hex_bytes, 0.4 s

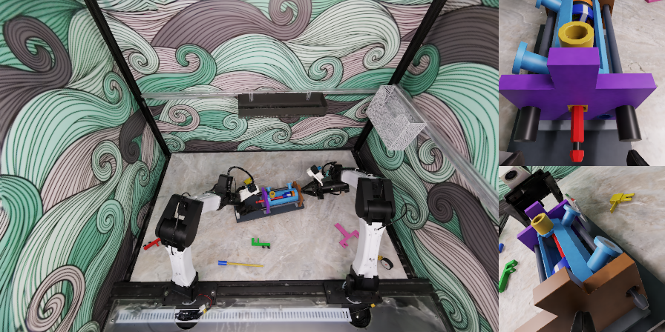R 233 818 520, -95 32 3, 18 46 87, 0. L 5 838 476, 83 53 18, 22 0 -98, 78. Camera 905, -2 77 64, 100 2 0

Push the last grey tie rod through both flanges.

80F7EF8188027F8800FFF7FE7FE7FF8008008002CD
